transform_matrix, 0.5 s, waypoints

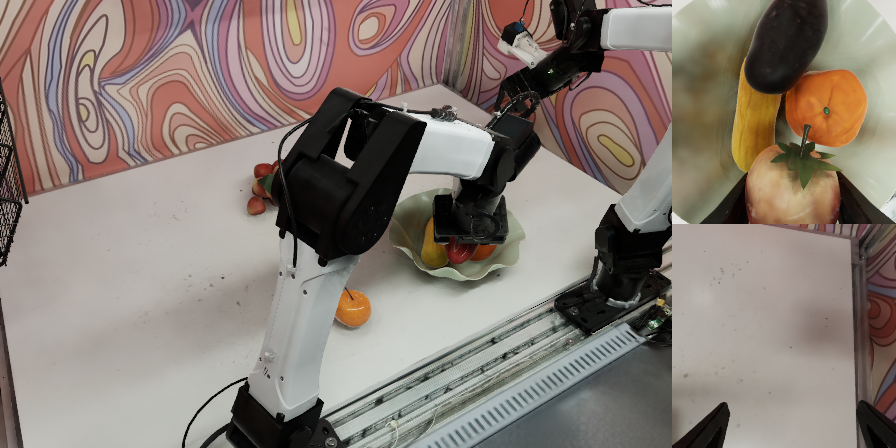R 367 -399 166, 65 0 -76, 13 -99 11, 94. L 163 -113 85, 34 -28 -90, -55 -84 6, 55. Camera -301 385 659, 66 -38 -64, -50 -87 1
right matrix: 0.753 0.127 0.645 0.367 0.165 -0.986 0.001 -0.399 0.637 0.106 -0.764 0.166; gripper: 0.094
left matrix: 0.767 -0.545 0.337 0.163 -0.471 -0.836 -0.281 -0.113 0.435 0.057 -0.899 0.085; gripper: 0.055

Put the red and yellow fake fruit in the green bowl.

right matrix: 0.754 0.137 0.643 0.367 0.172 -0.985 0.008 -0.399 0.634 0.105 -0.766 0.167; gripper: 0.095
left matrix: 0.763 -0.540 0.356 0.165 -0.479 -0.841 -0.251 -0.110 0.435 0.021 -0.900 0.071; gripper: 0.080
